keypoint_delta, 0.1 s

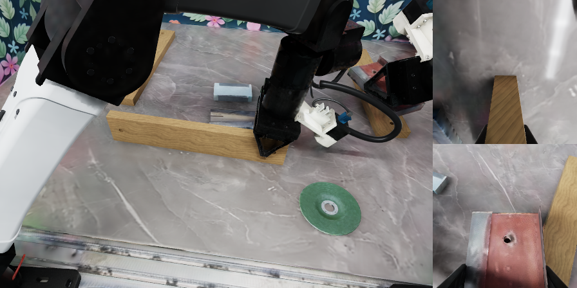R 301 290 425, -25 64 73, 94 -2 34, 62. L 97 379 357, -10 99 2, -18 0 -98, 27. Camera 419, 2 73 69, 100 -2 0

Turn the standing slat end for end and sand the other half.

R500500500538499514462501486 L500500500505500526495500474
